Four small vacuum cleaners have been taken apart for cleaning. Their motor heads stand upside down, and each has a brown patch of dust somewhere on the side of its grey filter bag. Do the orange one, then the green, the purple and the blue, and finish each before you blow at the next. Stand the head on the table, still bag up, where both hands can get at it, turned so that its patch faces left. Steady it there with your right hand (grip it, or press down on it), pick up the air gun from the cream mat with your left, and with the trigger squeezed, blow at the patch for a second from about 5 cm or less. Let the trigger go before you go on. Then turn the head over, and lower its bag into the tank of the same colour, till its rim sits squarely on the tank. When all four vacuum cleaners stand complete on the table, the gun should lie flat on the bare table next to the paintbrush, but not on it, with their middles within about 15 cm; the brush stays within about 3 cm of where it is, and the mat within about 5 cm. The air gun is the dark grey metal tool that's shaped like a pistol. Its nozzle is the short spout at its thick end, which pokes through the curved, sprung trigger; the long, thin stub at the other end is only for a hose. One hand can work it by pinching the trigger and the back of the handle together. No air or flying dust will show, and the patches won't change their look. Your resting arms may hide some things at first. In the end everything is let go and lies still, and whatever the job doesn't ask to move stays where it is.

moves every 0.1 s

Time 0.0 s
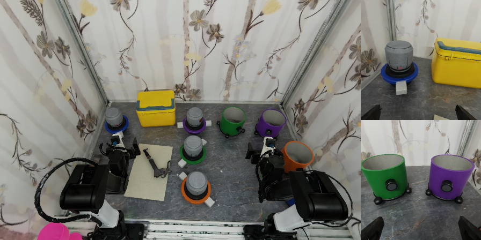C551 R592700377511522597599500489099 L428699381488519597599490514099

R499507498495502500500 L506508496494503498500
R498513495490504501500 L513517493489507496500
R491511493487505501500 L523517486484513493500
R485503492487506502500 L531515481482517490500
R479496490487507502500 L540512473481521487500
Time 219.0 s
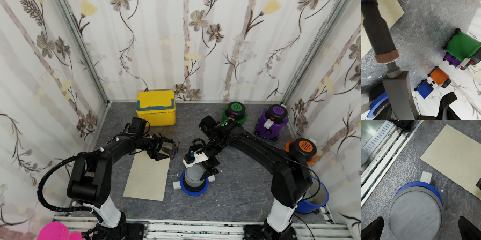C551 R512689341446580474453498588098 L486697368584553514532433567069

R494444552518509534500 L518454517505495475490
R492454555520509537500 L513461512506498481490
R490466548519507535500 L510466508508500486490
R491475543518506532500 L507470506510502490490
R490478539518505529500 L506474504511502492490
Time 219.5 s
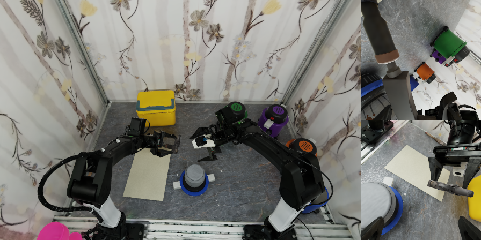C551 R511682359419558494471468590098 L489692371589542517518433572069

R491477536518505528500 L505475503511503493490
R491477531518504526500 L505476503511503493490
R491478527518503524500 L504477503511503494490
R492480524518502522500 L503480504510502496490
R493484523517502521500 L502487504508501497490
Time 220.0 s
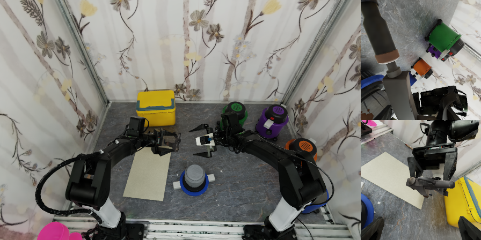C551 R509682368407536506485448584098 L490687371591536518516428567069

R494490522516502519500 L501493504505500499490
R495496520514502518500 L500498503503500500490
R495495519514502517500 L499501502
R496493518515503517500 L499501502
R496491517516503517500 L499501502
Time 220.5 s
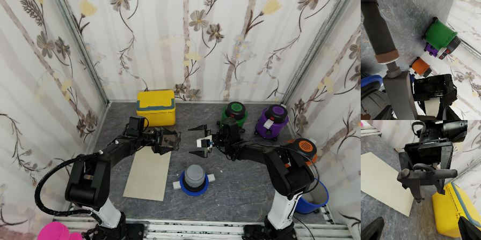C551 R506687373402518510497437578098 L491686372592535518515426565069

R497492516515503517500 L499501501
R496492516515504517500 L499501501
R495493515515504517500 L499501502
R490499515512505515500 L499501501
R484504517509506514500
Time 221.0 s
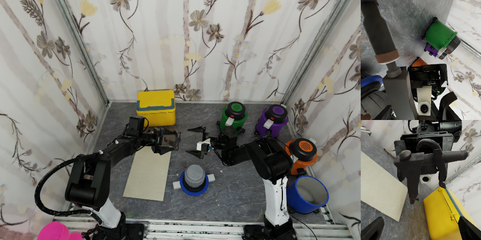C551 R503695378401502513508430571098 L490686372592535518515425565069

R479494515508505511500
R475481512508503510500
R484473509508503508500
R492476510506504506500
R499486510503505504500
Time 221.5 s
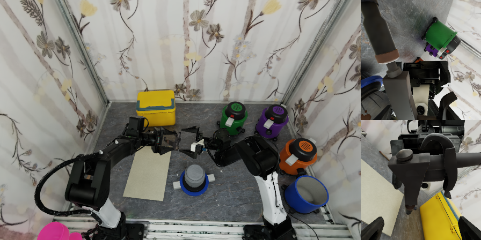C551 R496694379401495511511426567098 L490686372592535518515425565069

R500490509501505504500
R501490510501506503500
R501490510501505503500
R501491508501504503500
R500492506501503502500
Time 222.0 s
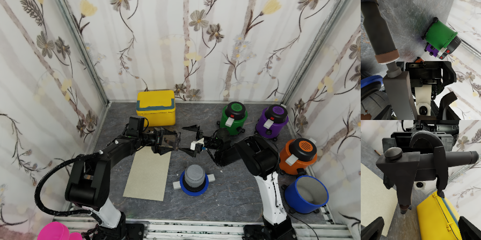C551 R496692380401493514514426566098 L490686372592535518516426565069

R500495503
R500498501
hold
hold
hold
R492500501500501500500
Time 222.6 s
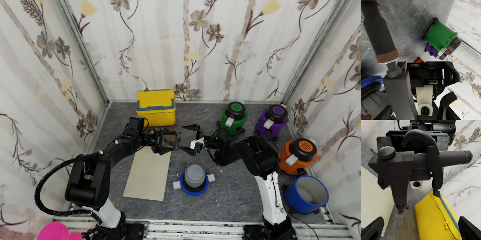C551 R496692381402493516516426565098 L490686372592535518516426565069

R485501504499502500500
R474499505
R467501505498500499500
R472502503498499498500
R480502501498499498500
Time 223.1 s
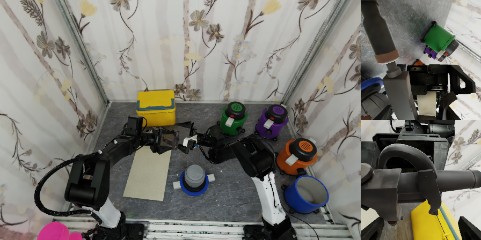C551 R488688383402491517518426565098 L488686373591536521514426565069

R487499495 L505500497
R491496490 L506499496
R492496490 L506499495500503498490
R492496490 L506499495500503498490
R492496490 L506498495500503498490
R492496490 L506498496500502498490
R492496490 L506499496
R492496490 L505498496
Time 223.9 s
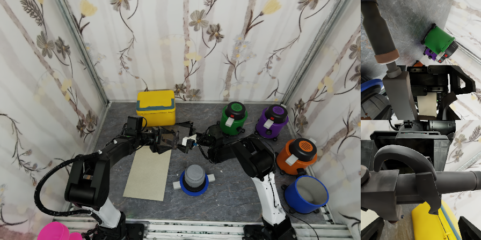C551 R488689384402492517518427566098 L488687374590537522514426565069

R492496490 L505499496
R492496490 L505499496
R492496490 L505499496
R492496490 L505499496
R492496490 L505499496
R492496490 L505499496
R492496490 L505499496
R492496490 L505499496
R492496490501498500460 L505499496
R492496490501498500460 L505499496
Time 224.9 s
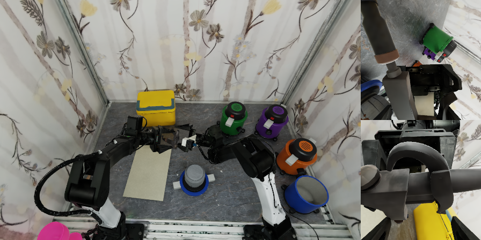C551 R487691383402494517516428567069 L488686375591535523514424563069

R492495489502498501466 L504501494498502499490
R493493490504499502486 L504503492496502499490
R493492491504499503492 L503504492496502500490
R494489493505499503500 L503505492495502500490
R494489493505499503500 L503504491495502500490
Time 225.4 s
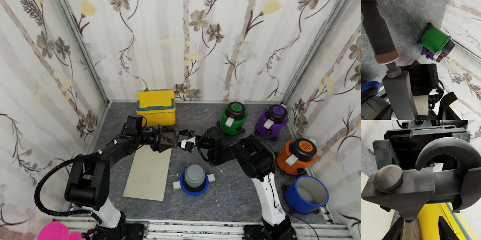C551 R487692382402495517515428568045 L489685375591535523514423562069

R494489493505499503500 L503505492495502500490
R494489493505499503500 L503504492495502500490
R494489494505498503500 L503504492496502500490
R494489494505498503500 L503504492496502499490
R494489494505498503500 L503504492496502499490
R494489494505498503500 L503504492496502500490
R494489494505498503500 L503504492496502500490
R494489494505498503500 L503504492496502499490
R494489494505498503500 L503504492496502499490
R494489494505498503500 L503504492496502500490
R494489494505498503500 L503504492496502500490
R494489494505498503500 L503504492496502499490
R494489494505498503540 L503504492496502499490
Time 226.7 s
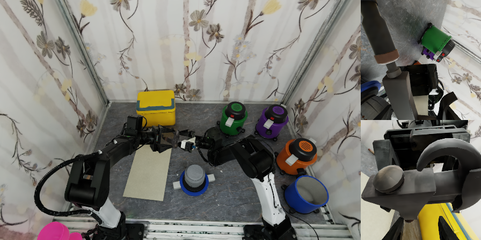C551 R487692382402495519517428567055 L489686375591535523514423563069

R494489494505498503540 L503504492496502500490
R493492491503497502535 L504502493497503499490
R492495489502495501515 L505498495500503498490
R492496488502495500508 L505496496500503498490
R491497488501494500500 L505495497502503497490
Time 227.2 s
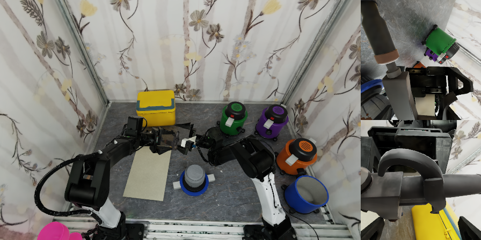C551 R488690383403492522520427565098 L488688374590538522514427566069

R500496484503493501500 L505495497502503498490
R508494480504491501500 L505495497502503498490
R516498491502493500500 L505495497502503498490
R522502503500495499500 L503495498502502497490
R504501506500496499500 L499495501
R488499508500497499500 L495498503
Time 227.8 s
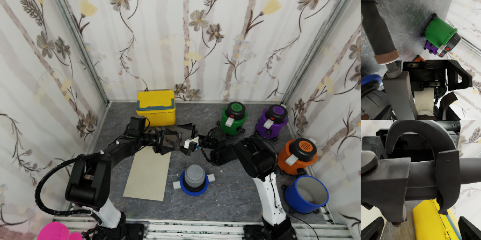C551 R490689382402492517518425564098 L492685371593533517515424563069

R483494506500497500500 L491504505499496502490
R485495504 L491507505497495503490
R497500504 L492508504497496503490
R506503506498502498500 L492508504497496503490
R508501507 L494507504498496503490
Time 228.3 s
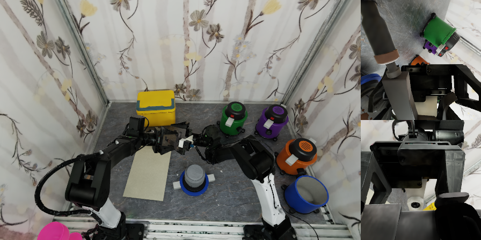C551 R483686380401492513515425565098 L491685372593533517515424564069

R509500507 L496506503498497503490
R509499507 L498505502499498502490
R509498506 L498503502
R509497506 L499502501
R509497506
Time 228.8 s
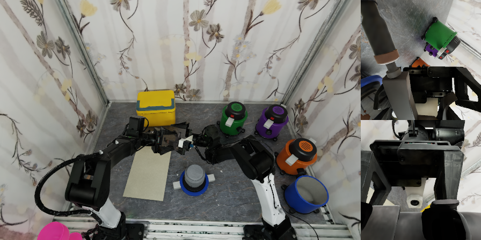C551 R483687380401493514515426565098 L491686372592535519515426565069

R508497505
R506497503
R506497503
R505497503
R504497503
R504497502
R503497502
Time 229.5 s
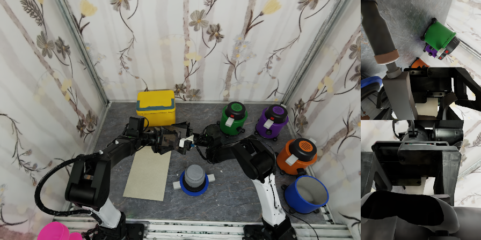C551 R484687381401493514514426565098 L491686372592535519515425564069

R502498502
R501498502
R501498502
R501498502
R501499502
R501499502
R501498502
R501498501
R501499501
R500499501
R500499501
R500499501500500501460
R500499501500500501460
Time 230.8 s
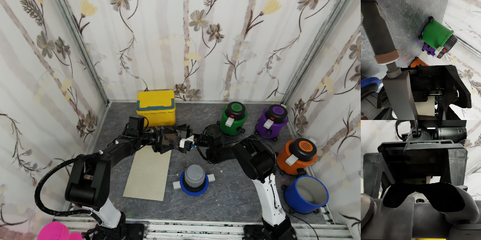C551 R484688380401494512513426566073 L491685373592533520514422561066

R500499501501502502465 L499504498497499501490
R499502499502502502479 L498506497495499502483
R500502499502502502479 L498507497495499502483
R499501499502502502479 L498506498495499502483
R499500500502502502490 L498505499496499501490
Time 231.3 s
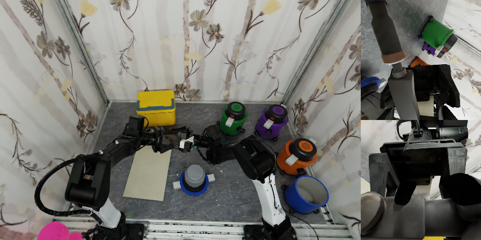C551 R484688379401494512513427567066 L491685373593533519515422561063

R499500501503502502490 L499504499496499501490
R500499501503502502490 L499504500497499501490
R500499502503502502490 L499504500497499501490
R500499502503502501490 L499504500
R500498502503501501490 L499503500
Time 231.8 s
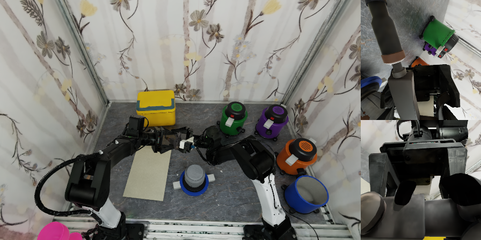C551 R484689379401494513513427568066 L491685372592533519515423562063

R500498502503501501490 L499503501
R500498502503501501490 L499502500
R500498502503501501490
R500497502503501501490
R500497502503501500490
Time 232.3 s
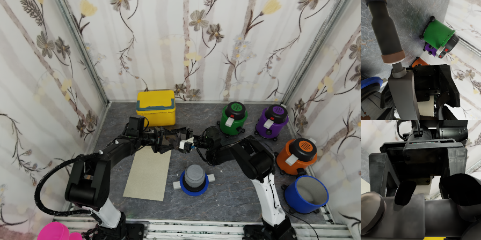C551 R484689379401493513514427567066 L491685372592534519516423562062

R500497502
R500497502
R500497502503501500533
R500497502503501500533
R500500501500500500524
R499505501494499499500 L502495503506501499490
